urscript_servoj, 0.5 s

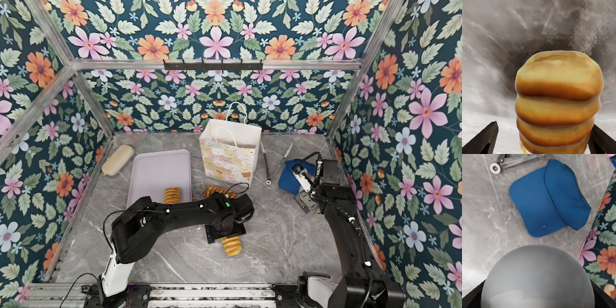R joints -6 67 55 -45 4 -41, 298 -349 170, 51 -14 -85, 45 -80 40, 90. L joints -60 120 86 -53 1 -75, 199 -42 27, 2 -4 -100, 26 -97 4, 90. Camera -105 -61 893, 63 0 -78, 0 -100 0
servoj([-0.0985, 1.1774, 0.9532, -0.7775, 0.0676, -0.7186]) # right
rq_move(11) # right
servoj([-1.0414, 2.0921, 1.4928, -0.9222, 0.0096, -1.3161]) # left
rq_move(12) # left

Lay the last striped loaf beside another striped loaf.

servoj([-0.0985, 1.1773, 0.9532, -0.7792, 0.0676, -0.7186]) # right
rq_move(122) # right
servoj([-0.8837, 1.9288, 1.6218, -1.2140, 0.0059, -1.0763]) # left
